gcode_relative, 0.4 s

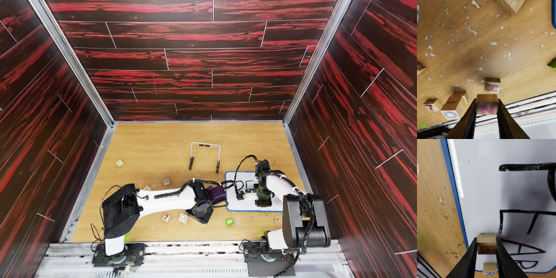R 205 -302 24, -3 -1 -100, 100 -1 -2, 29. L 132 -22 53, -1 3 -100, -48 -87 -2, 29. Camera -102 -57 908, 61 -1 -79, -1 -100 0

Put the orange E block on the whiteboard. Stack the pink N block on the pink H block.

T1 G91 G1 X0.7 Y1.7 Z0.5 A0.0 B0.1 C-0.5 S13.8
T2 G91 G1 X-2.3 Y-2.0 Z-11.7 A0.1 B0.3 C-1.9 S14.2
